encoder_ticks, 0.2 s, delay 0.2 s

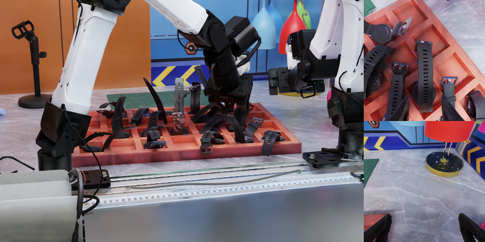R joints 4 89 19 46 11 3, 374 -317 82, 91 -15 -40, -14 -99 4, 96. L joints -67 112 76 -21 -13 -25, 221 -119 71, 41 -39 -83, -63 -78 5, 45. Camera -1071 299 471, 93 -21 -30, -22 -98 0
2088,3060,2266,2570,2173,2079,96,1280,3318,2907,1808,1905,1760,45

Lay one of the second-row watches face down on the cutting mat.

2088,3060,2266,2570,2173,2079,96,1282,3337,2901,1841,1905,1763,46
